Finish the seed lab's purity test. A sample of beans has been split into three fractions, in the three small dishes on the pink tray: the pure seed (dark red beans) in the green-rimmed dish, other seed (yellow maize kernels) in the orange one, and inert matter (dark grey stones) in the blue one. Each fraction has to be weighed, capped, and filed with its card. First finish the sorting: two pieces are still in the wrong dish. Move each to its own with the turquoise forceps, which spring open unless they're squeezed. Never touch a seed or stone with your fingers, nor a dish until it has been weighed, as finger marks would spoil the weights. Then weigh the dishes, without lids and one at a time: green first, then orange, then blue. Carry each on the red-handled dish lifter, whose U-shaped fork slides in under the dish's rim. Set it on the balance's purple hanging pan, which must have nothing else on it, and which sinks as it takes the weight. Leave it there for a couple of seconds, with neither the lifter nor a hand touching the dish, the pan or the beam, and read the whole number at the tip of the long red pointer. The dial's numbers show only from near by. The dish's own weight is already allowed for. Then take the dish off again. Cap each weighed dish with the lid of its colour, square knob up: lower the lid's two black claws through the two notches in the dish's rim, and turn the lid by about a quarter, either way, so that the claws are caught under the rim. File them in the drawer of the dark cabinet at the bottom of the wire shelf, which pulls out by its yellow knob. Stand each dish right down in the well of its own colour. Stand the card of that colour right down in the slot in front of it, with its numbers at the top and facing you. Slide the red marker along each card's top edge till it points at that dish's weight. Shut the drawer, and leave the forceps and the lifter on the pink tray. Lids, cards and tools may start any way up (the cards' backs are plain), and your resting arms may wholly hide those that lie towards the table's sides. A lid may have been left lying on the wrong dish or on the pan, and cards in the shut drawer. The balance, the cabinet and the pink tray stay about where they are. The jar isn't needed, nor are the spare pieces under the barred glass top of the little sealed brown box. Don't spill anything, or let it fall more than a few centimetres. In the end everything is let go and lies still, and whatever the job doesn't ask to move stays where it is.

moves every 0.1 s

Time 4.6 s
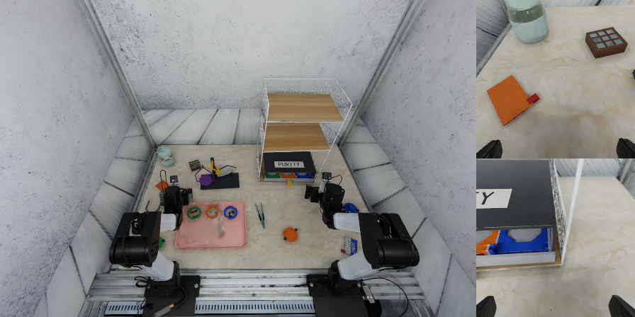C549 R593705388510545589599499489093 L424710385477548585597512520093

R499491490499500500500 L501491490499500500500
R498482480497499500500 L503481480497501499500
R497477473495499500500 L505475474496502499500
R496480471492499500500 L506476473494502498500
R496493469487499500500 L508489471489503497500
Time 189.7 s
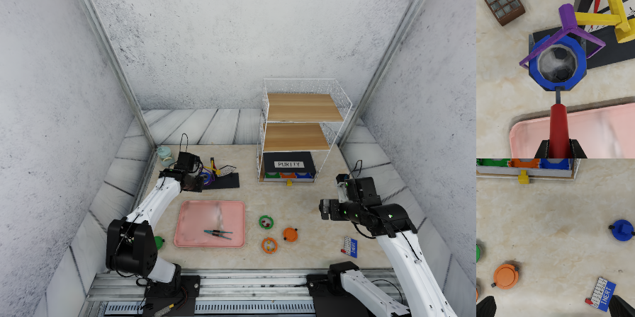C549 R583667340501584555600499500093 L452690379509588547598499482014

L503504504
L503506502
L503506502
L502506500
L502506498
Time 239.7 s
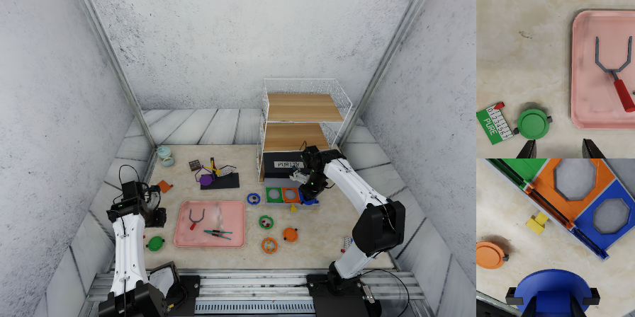C549 R568688362501600501574499567024 L421687337501594533600499499036

R433505513498463499500
R433507515499464499500
R433508517499465499500
R434511519499467499500
R435514520498468499500
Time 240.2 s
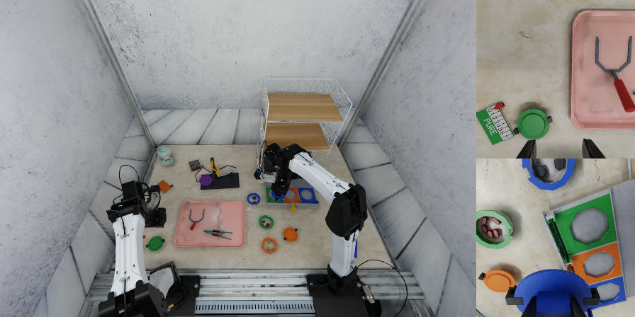C549 R539690369501600502536498593024 L421687337501594533600499499036

R441521521498471498500
R446526521498473498500
R458541519497478498500
R468553518497482498500
R483548511499489499500
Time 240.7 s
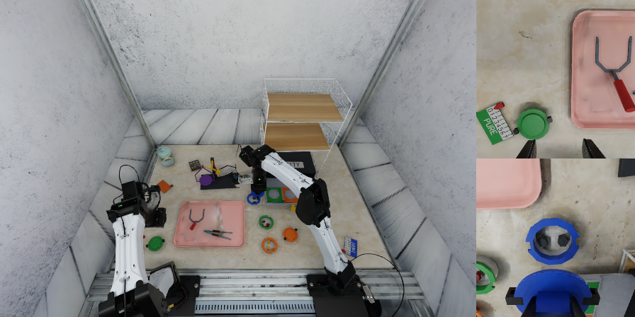C549 R520704378503600500507500600024 L421687337501594533600499499036

R488538509503493502500
R492519506504496503500
R492507506505498503500
R490495508505498504500
R492494505504499503500
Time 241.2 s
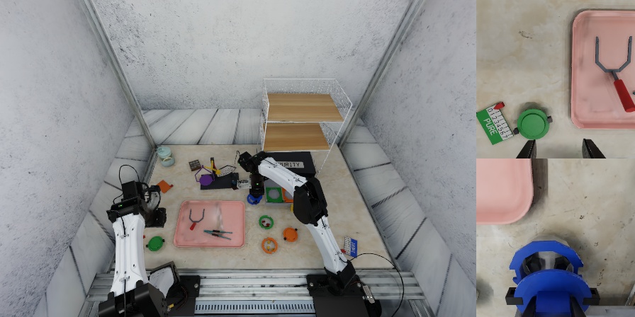C549 R519713379503600500504500600024 L421687337501594533600499499036

R494494503503499503500
R494494503503499503500
R495494502503499502500
R497494501
R498495500
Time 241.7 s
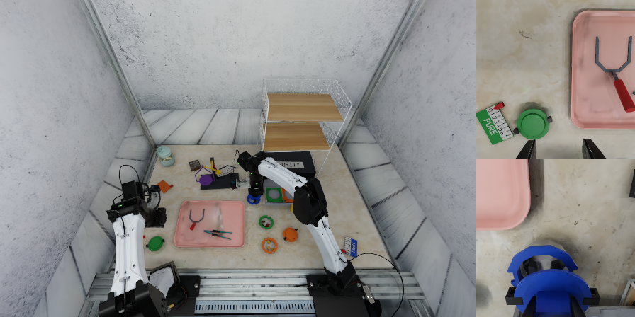C549 R517711380501600502503497600024 L421687337501594533600499499036

R500498499
hold
R501501499
R502502499
R502502499
R501502499
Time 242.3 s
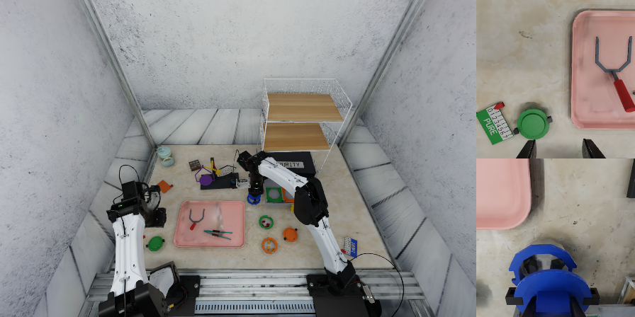C549 R517711380501600503503497600024 L421687337501594533600499499036

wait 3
R499502498499499500500
R497504496499497500500
R496505495498497499500
R496507494498496499500
R496509495498497499500
